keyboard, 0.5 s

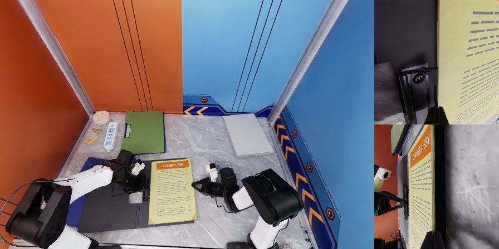R 43 810 322, -85 42 32, 46 89 3, 2. L -179 809 306, 52 85 4, 85 -52 8, 4. Camera 835, 1 76 65, 100 -1 0

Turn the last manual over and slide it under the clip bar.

R> a12 f2 s1 x2 L> x4
